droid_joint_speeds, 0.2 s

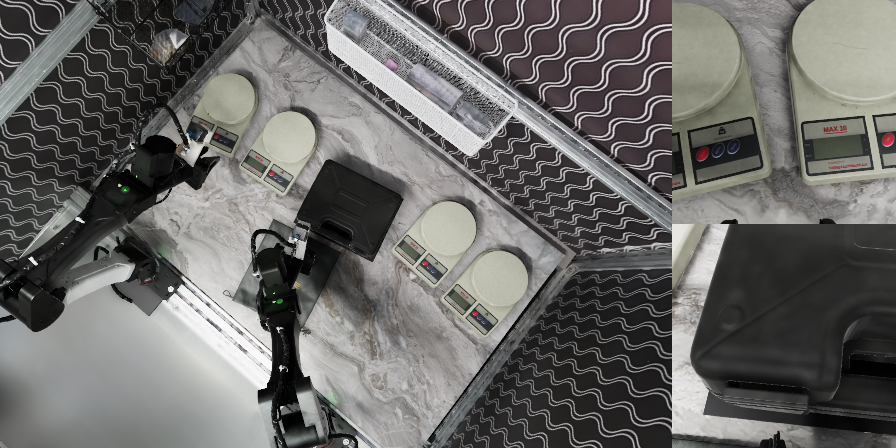R joints 54 108 55 9 28 24, 333 25 57, 75 26 -61, 32 -95 -1, 0. L joints 4 67 45 -23 3 3, 336 321 152, 70 1 -71, 1 -100 0, 35. Camera 309 -103 1096, 10 8 -99, 64 -77 0

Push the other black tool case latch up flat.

[-0.14, -0.69, 0.09, -1.16, -0.25, 0.01, 0.84, 0.00, 0.00, 0.00, 0.00, 0.00, 0.00, 0.62]
